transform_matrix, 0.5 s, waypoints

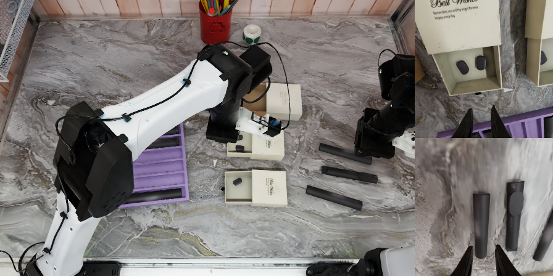R 282 -339 59, -1 1 -100, -95 30 1, 28. L 310 -26 71, -2 -5 -100, -98 19 1, 22. Camera 29 8 693, 40 1 -92, 0 -100 -1
right matrix: -0.299 -0.954 -0.014 0.282 -0.954 0.299 0.006 -0.339 -0.001 0.015 -1.000 0.059; gripper: 0.028
left matrix: -0.185 -0.982 -0.022 0.310 -0.981 0.186 -0.048 -0.026 0.051 0.013 -0.999 0.071; gripper: 0.022

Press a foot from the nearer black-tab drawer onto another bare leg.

right matrix: -0.299 -0.954 0.001 0.285 -0.954 0.299 0.005 -0.335 -0.005 0.001 -1.000 0.037; gripper: 0.043
left matrix: -0.203 -0.979 -0.029 0.309 -0.975 0.205 -0.083 -0.045 0.087 0.011 -0.996 0.060; gripper: 0.021
